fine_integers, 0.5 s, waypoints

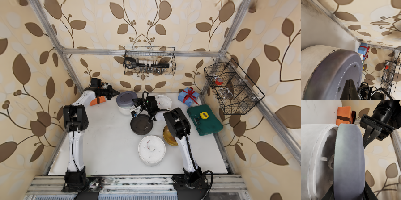R 519 46 129, 55 82 -15, 8 12 99, 35. L 594 169 151, 40 -80 -44, 20 -40 90, 0. Camera -117 -52 863, 66 -3 -75, -3 -100 2
51854,4569,12945,6163,20419,17587,3546,59372,16916,15069,19870,4680,2911,0

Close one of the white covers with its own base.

51671,4292,13047,6179,20383,17642,2013,58993,15707,14006,19854,4585,2866,0
